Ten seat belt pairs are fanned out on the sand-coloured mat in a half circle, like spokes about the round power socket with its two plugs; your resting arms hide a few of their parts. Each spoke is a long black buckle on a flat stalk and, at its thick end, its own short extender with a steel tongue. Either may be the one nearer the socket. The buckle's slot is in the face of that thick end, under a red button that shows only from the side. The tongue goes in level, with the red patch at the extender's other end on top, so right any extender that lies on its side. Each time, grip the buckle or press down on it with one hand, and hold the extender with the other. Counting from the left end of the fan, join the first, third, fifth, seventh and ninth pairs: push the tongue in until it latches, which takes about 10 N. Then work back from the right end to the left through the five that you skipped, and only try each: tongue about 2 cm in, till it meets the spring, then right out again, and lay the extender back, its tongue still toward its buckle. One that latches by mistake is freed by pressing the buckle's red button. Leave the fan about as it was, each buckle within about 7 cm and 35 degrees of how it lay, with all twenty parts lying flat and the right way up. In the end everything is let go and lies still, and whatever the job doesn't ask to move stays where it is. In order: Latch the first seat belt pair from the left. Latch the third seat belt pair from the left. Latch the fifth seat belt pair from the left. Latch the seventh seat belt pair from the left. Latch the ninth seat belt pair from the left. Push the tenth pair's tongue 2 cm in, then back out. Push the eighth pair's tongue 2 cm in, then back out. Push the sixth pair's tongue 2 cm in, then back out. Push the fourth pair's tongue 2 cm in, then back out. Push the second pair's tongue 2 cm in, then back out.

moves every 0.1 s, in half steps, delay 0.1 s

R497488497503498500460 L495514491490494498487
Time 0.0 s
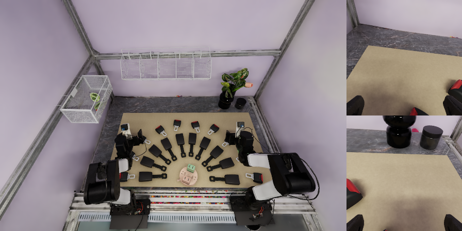C553 R591710379508543590600494494093 L431702376499531595599491504093

R493476496506498500460 L488530481483488497487
R472458482507490502460 L479544451465472495493
R451444471508482503460 L472550425454458491500
R411464449500468503460 L469542387441444487500
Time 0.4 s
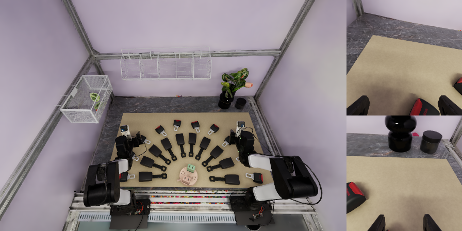C553 R588704377505539592600495497026 L429706372491542590598490515080

R383494434487458501475 L464544359431432482500
R359520419477448496492 L464534347429426473500
R350528413473444495500 L467518347433422469500
R346522411475442493500 L473512350436424461500
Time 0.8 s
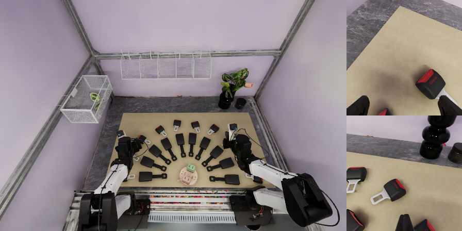C553 R566700367479540589597496524000 L427706355474566571588486546080

R345516412479442492500 L480512349439426455500
R342508415481442491500 L487512351445430447500
R339492421485442492500 L491508353451432444500
R337488425488442492500 L497502358461438438500
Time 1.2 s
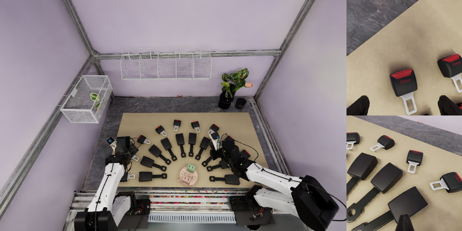C553 R539702351453550572582496557000 L424705337472586544563482575080

R339494421486442491500 L505498367468444434500
R340500416486440488500 L504494381478448436500
R339498415486438485500 L505490394487454439500
R340498414488436484500 L504492417493464452500
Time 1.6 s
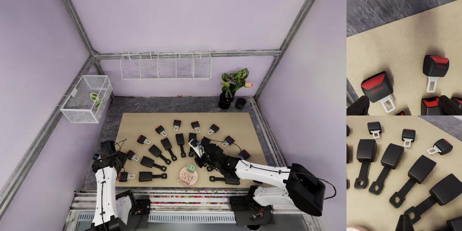C553 R508702336434559546556497583000 L418704318489596527523476595080

R343500411489436483500 L502494438500474465500
R346504408491434481500 L507496463501488477500
R349508405491434478500 L506496480500494489500
R355506411492438480500 L510496490500502494500
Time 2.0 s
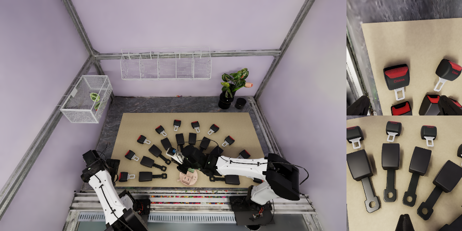C553 R482702323428566521526498597000 L417704312495596526509475596080

R363504414494440481500 L509496495
R389504431496452484500 L506496495
R413504447498462489500 L506498495499502496500
R447512467499476490500 L501506499492502491500
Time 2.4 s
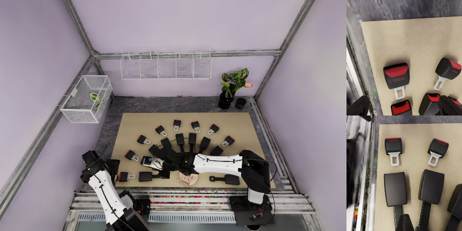C553 R463701315428569504504498600000 L417704312495596526509474596080

R468518480499486493500 L500512503486502485500
R483526488497492491500 L496518507481502482500
R488530492496494493500 L491518511479502481500
R488524492497496494500 L491510511486500485500
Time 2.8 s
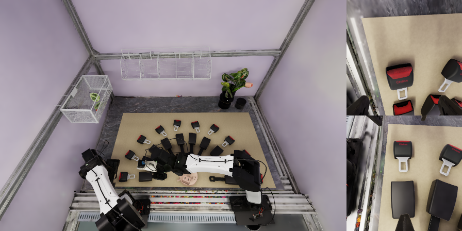C553 R460705313430572501500499600000 L417709312505599516507484598080

R489518491499496496500 L493504510490500490500
R490508493 L497496506496500496500
R490502493 L500494503
R492500494 L501492499
